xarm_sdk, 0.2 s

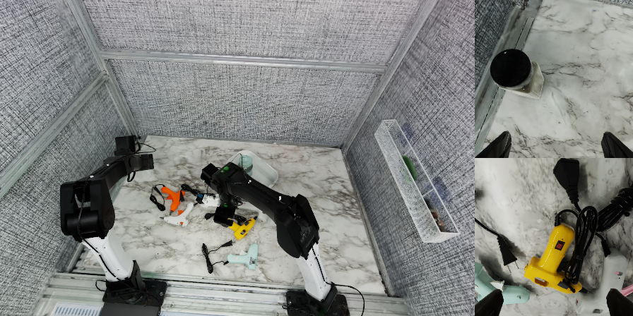R 262 11 113, -1 -1 -100, 98 -17 -1, 88. L 478 421 117, 63 18 -76, 26 -97 -1, 79. Camera -111 -30 879, 65 2 -76, 6 -100 2
right.set_servo_cartesian([261.7, 10.9, 112.7, -179.6, 0.8, 80.1])
right.set_gripper_position(842)
left.set_servo_cartesian([477.9, 420.6, 116.9, -179.2, -40.8, 14.6])
left.set_gripper_position(760)

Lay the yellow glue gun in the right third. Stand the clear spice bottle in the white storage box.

right.set_servo_cartesian([267.6, 13.8, 103.0, -179.7, 0.7, 72.1])
right.set_gripper_position(849)
left.set_servo_cartesian([473.8, 438.8, 127.3, -180.1, -43.1, 16.6])
left.set_gripper_position(754)
